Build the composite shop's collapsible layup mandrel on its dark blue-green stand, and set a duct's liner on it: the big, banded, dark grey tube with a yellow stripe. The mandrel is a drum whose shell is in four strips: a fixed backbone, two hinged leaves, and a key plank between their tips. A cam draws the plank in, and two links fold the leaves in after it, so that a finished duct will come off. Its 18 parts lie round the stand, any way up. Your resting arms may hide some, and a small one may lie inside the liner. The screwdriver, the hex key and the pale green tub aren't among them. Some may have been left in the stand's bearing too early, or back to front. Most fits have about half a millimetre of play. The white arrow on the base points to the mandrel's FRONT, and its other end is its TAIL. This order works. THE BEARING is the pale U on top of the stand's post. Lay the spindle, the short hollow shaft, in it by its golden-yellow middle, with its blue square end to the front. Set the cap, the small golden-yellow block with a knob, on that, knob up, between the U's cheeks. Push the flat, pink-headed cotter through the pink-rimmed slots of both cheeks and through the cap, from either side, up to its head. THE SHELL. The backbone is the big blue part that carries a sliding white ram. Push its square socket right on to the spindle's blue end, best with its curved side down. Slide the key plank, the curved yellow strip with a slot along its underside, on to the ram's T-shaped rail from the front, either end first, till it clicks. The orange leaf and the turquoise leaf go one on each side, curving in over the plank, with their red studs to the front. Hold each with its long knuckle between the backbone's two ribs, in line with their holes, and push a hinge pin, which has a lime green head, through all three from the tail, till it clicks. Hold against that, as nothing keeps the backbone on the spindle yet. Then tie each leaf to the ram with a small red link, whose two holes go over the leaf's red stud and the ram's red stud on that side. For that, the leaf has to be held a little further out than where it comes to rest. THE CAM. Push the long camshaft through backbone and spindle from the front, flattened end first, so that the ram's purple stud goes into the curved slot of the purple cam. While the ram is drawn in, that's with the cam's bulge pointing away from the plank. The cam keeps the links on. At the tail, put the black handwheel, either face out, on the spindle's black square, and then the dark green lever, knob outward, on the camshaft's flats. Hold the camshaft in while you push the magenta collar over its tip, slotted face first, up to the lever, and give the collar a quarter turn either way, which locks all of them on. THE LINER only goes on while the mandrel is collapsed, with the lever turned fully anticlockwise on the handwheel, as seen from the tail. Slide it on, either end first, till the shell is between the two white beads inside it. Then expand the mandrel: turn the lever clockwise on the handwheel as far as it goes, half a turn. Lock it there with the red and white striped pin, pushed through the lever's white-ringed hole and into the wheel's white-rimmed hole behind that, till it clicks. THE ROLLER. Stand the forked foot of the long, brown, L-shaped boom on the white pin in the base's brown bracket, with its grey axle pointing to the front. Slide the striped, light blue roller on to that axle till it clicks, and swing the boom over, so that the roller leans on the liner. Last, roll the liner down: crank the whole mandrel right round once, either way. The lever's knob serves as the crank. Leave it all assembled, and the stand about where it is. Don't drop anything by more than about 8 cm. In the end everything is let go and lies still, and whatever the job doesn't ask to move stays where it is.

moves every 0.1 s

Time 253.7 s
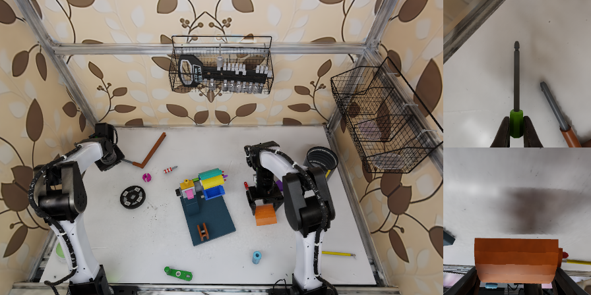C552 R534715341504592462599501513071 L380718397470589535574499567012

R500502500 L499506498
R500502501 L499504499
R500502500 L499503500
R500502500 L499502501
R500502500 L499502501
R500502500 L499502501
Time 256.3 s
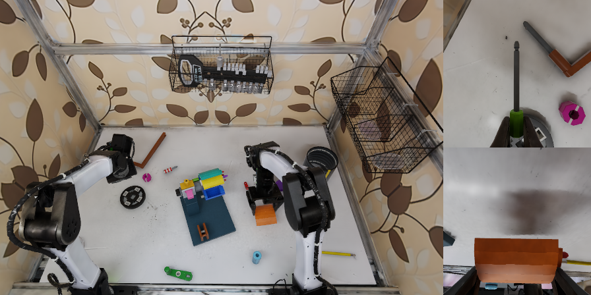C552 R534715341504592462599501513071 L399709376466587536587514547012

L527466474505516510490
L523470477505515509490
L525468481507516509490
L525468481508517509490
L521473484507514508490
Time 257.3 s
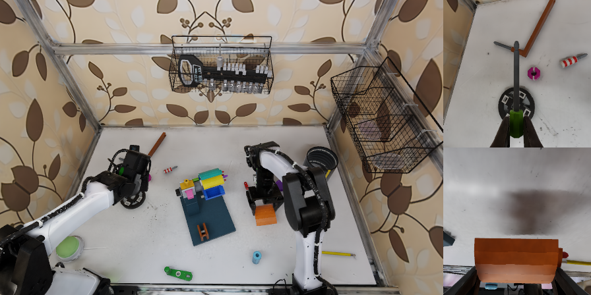C552 R534715341504592462599501513071 L419692363470573561595530511012

L528470482514519509490
L532467482515521509490
R492493502508500502490 L531468483516520509490
R483486504516499505490 L530471483516520509490
R476478505524498506490 L530474482516520509490
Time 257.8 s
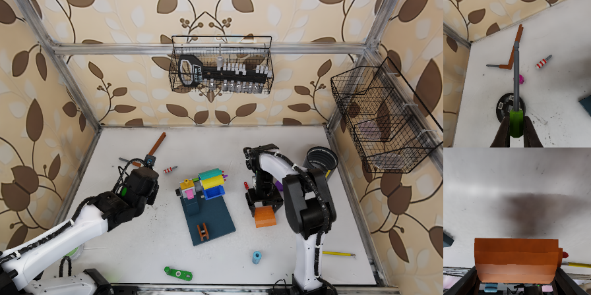C552 R533715339504594466599501516071 L432684355483560578591541489012

R470469511530498508490 L529475482516520509490
R469468515532499509490 L529476481516520509490
R470472517531501509490 L530477481516520508490
R471474516530501508490 L530480479516519508490
R472473517531501508490 L530482479517519508490
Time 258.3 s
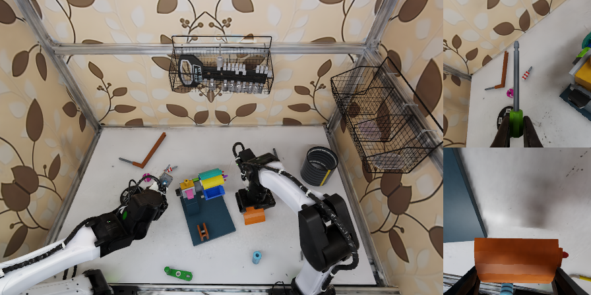C552 R522706339496600498597505523071 L445680346500545589578556472012

R471471517532501509490 L529486478517519509490
R471468517532501510490 L528488479517518509490
R471467518532501510490 L527489479516517510490
R470465519533501511490 L526491480516517510490
R469464519533501512490 L524494481516516510490
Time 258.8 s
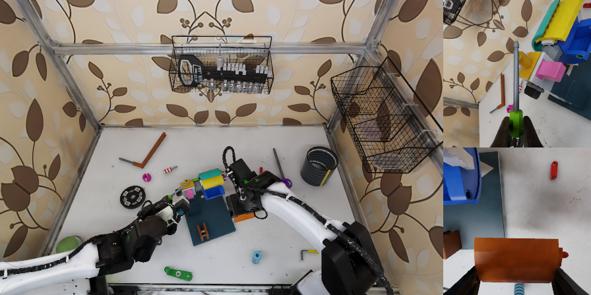C552 R513699338487595528595504530071 L456682337517533593556574463012

R469462520533502513490 L521497482516515511490
R467459522534502514490 L519500485516513512490
R467457523534502515490 L517502488516511513490
R466456523534503515490 L512506495515508515490
R465455523533503515490 L508505499515506515490
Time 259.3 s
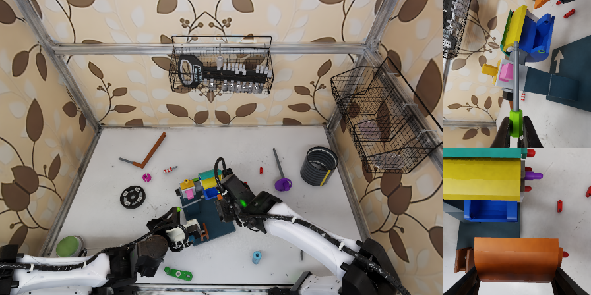C552 R503692339478581554593501536071 L461689332524525594528591469012

R468459523530504514490 L502505507514503514490
R472463522526505513490 L498503511513501512490
R480467520521505512490 L498497510511500507490
R485472519516506510490 L498493511509499503490
R488478517512506508490 L499491510507499501490
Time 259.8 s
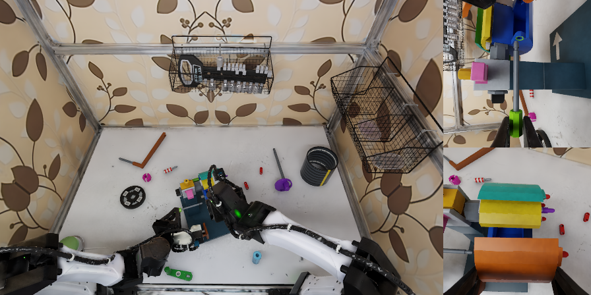C552 R497688343474568568593499536071 L460696335520520596507597478012

R488482514510505507490 L498494510505498500490
R488484512509504507490 L498497508504499500490
R489481512509504508490 L500496505504500499490
R489482512508504508490 L502496504503500498490
R489484512507504507490 L504496504502500497490
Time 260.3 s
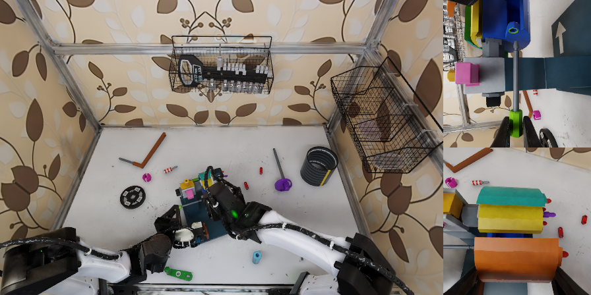C552 R496689344476567570594496535071 L459698338516518597501598481012

R489486511507504506490 L504497505501500497490
R488485511507504506490 L505496506501499497490
R488481511507504508490 L507493504502500496490
R489479511507504509490 L508490503502501495490
R489476511508504510490 L506489502502501494490
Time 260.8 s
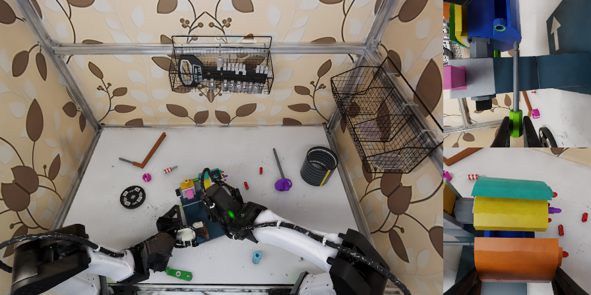C552 R495692344479569570594494535071 L459700339514520597498598480012

R489475511508504510490 L506488502502501493490
R489476511508504509490 L506488502502501493490
R489476511508503509490 L506488502502501493490
R489477510507503509490 L505489501502501494490
R491481509506502507490 L504492500502501495490
